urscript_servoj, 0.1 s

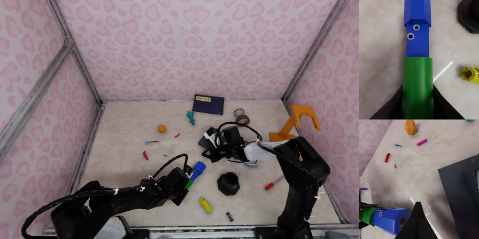R joints 25 110 54 5 -34 5, 352 -38 35, 23 72 -65, 59 -64 -49, 0. L joints -52 79 27 -7 -4 -8, 188 79 21, 36 -36 -86, -68 -73 3, 44. Camera -108 85 871, 63 -1 -78, -1 -100 0
servoj([0.4323, 1.9237, 0.9446, 0.0831, -0.5847, 0.0923]) # right
rq_move(255) # right
servoj([-0.9086, 1.3792, 0.4701, -0.1151, -0.0646, -0.1443]) # left
rq_move(135) # left

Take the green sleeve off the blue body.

servoj([0.4312, 1.9098, 0.9474, 0.0774, -0.6038, 0.0952]) # right
servoj([-0.9062, 1.3233, 0.4319, -0.1524, -0.1398, -0.2306]) # left
rq_move(255) # left
